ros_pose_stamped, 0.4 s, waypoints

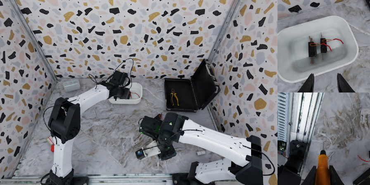R 89 -135 181, 0 -1 -100, 95 30 0, 20. L 476 43 136, 58 -22 -79, -34 -94 2, 42. Camera -145 -12 855, 66 -4 -75, -3 -100 3
right_pose: {position: {x: 0.0885, y: -0.1353, z: 0.1805}, orientation: {x: 0.591, y: 0.807, z: -0.006, w: 0.004}}
right_gripper: {position: 0.0204}
left_pose: {position: {x: 0.4762, y: 0.0430, z: 0.1359}, orientation: {x: 0.932, y: -0.158, z: 0.321, w: 0.066}}
left_gripper: {position: 0.0415}

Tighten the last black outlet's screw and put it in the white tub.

right_pose: {position: {x: 0.0881, y: -0.1347, z: 0.1805}, orientation: {x: 0.293, y: 0.956, z: -0.003, w: 0.002}}
right_gripper: {position: 0.0000}
left_pose: {position: {x: 0.4254, y: -0.0041, z: 0.1431}, orientation: {x: 0.883, y: -0.224, z: 0.395, w: 0.117}}
left_gripper: {position: 0.0417}
